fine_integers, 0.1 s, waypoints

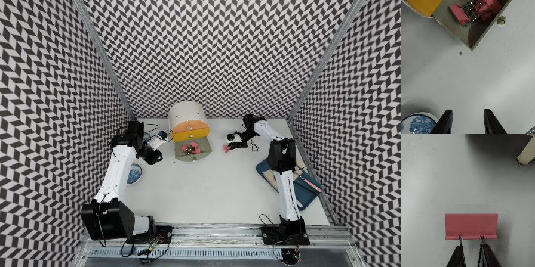R 460 -110 50, -11 65 -75, 96 28 10, 20. L 296 278 207, 31 -28 -91, -64 -77 1, 32. Camera -103 64 880, 63 1 -78, 1 -100 -1
46006,-11035,4952,-14897,-20632,-6700,2023,29636,27795,20657,27505,-9969,5917,3151

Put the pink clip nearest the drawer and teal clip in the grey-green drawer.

45567,-9485,10650,-14915,-21188,-7780,424,29675,27733,20593,27514,-9991,5911,3172
